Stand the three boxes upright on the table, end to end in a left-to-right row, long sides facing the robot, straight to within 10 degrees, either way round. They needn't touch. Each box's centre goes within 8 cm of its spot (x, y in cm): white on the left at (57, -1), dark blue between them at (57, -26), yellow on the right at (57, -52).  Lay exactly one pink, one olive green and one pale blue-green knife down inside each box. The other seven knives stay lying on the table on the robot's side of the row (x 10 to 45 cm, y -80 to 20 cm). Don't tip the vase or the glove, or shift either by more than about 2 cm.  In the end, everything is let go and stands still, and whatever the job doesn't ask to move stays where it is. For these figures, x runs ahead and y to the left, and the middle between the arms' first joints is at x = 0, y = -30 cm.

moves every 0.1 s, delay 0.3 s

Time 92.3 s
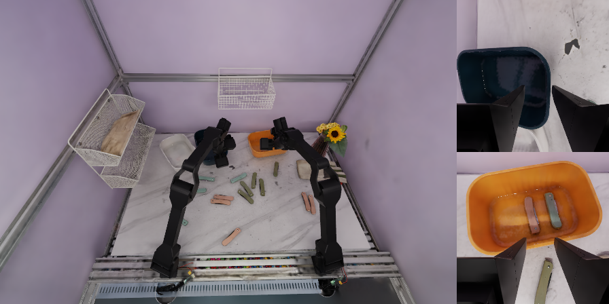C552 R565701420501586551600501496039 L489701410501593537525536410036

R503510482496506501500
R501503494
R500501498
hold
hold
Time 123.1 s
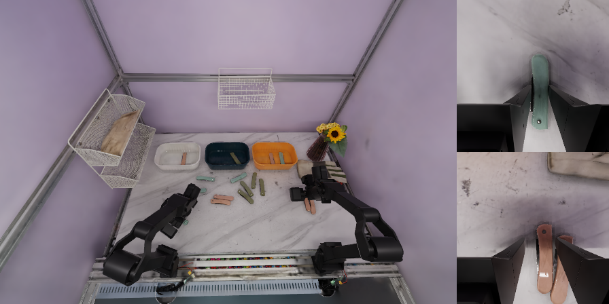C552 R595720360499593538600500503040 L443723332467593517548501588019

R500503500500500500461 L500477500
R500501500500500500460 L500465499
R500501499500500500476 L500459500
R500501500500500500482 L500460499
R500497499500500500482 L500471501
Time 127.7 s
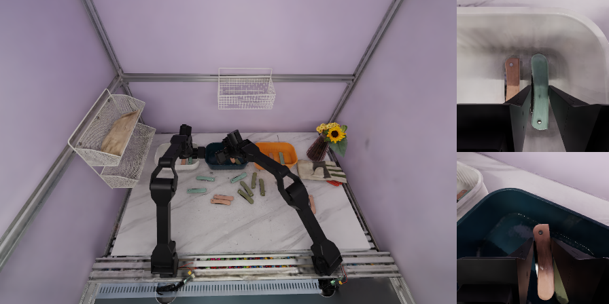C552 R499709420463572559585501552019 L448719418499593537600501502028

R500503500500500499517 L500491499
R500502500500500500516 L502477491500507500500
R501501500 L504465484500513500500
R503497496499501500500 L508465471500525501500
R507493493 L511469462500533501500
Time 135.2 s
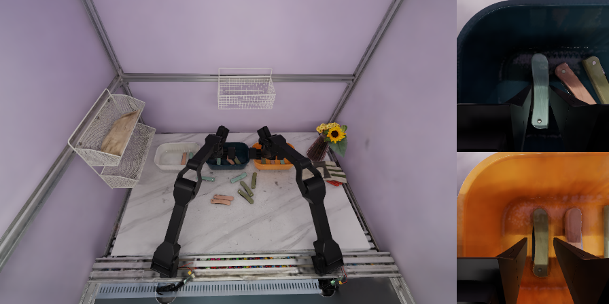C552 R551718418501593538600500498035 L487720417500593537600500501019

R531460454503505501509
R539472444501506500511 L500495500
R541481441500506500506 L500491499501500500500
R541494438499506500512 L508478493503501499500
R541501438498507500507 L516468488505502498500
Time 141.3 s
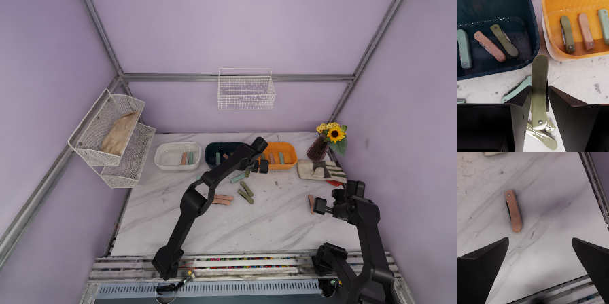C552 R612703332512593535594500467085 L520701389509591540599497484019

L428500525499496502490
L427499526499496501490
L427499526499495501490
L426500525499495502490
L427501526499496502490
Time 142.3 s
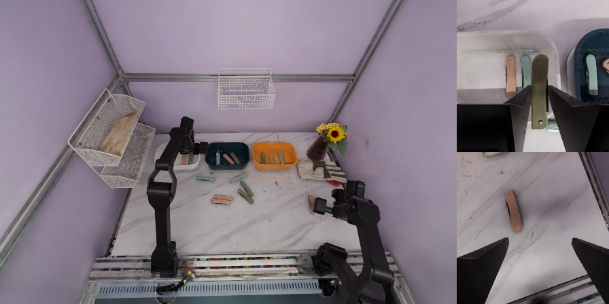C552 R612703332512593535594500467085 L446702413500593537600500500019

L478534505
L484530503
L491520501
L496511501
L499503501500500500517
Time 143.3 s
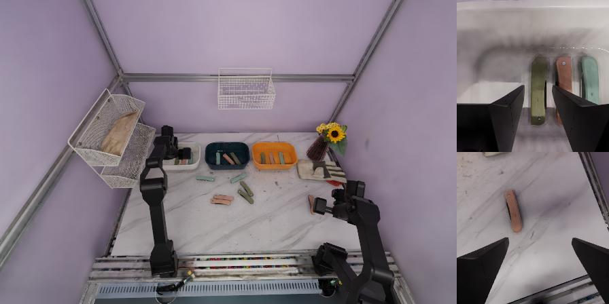C552 R612703332512593535594500467085 L428720417499593537600500502036

L512477489504502500509
L521465481508504500509
L534454462514507499526
L538447448518509499520
L536452446518510499529
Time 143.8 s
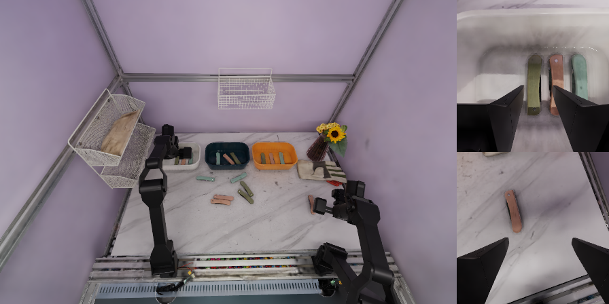C552 R612703332512593535594500467085 L431714414499592540600501501041

L529460450516509498514
L516476466511506499513
L507488480507503499500
L501496493
L500499498
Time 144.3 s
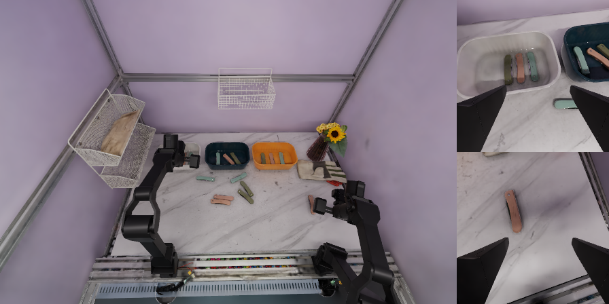C552 R612703332512593535594500467085 L448691392508578563599501486084

hold
hold
hold
hold
hold
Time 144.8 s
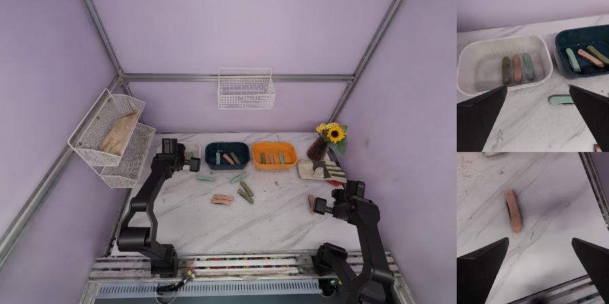C552 R612703332512593535594500467085 L449689389510575566599501485083

hold
hold
hold
hold
hold
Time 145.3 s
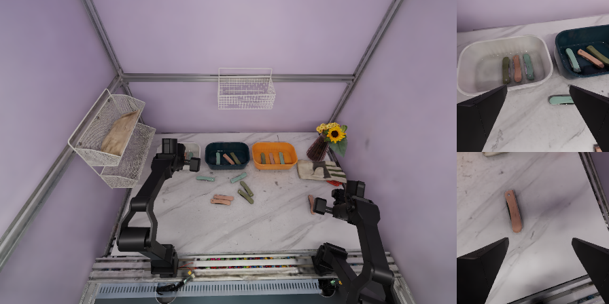C552 R612703332512593535594500467085 L449689389510575566599501485083

hold
hold
hold
hold
hold
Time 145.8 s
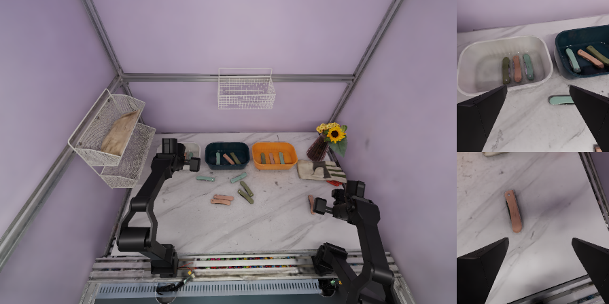C552 R612703332512593535595500467085 L449689389510575566599501485083

done
